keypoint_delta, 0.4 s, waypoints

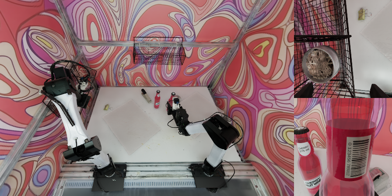R 187 725 556, -19 8 98, 98 -1 19, 48. L -365 521 400, -26 89 38, 94 33 -12, 72. Camera 883, 1 77 64, 100 -1 0

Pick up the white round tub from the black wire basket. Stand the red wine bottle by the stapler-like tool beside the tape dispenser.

R544498525524499508511500496 L476500515504504506479489501
